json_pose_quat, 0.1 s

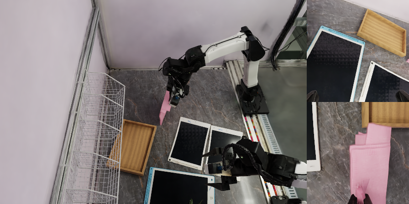R 420 -210 138, 32 17 -93, 92 -27 27, 9. L 320 161 202, 77 -18 -62, 5 -94 33, 90. Camera 520 483 1023, -1 -61 -79, -100 2 0
{"right": {"position": [0.420, -0.210, 0.138], "rotation": [0.031, 0.776, 0.603, 0.184], "gripper": 0.009}, "left": {"position": [0.320, 0.161, 0.202], "rotation": [0.142, 0.895, 0.092, 0.413], "gripper": 0.090}}

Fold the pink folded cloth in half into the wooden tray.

{"right": {"position": [0.422, -0.175, 0.147], "rotation": [0.050, 0.777, 0.597, 0.194], "gripper": 0.000}}
